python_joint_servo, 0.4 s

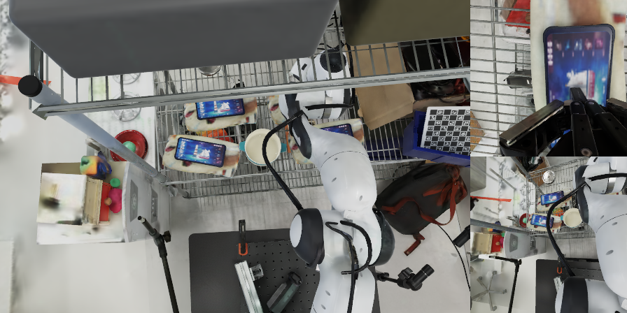R joints -13 66 10 -61 -11 131 -102, 787 -88 74, 10 -1 -100, -98 -18 -9, 1. Camera 339 165 1311, 19 0 -98, -1 -100 0
arm.servo_j([-0.223, 1.148, 0.178, -1.058, -0.198, 2.279, -1.784])
arm.gripper.move(0.001)

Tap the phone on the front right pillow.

arm.servo_j([-0.337, 0.833, 0.192, -1.488, -0.181, 2.333, -1.826])
arm.gripper.move(0.000)
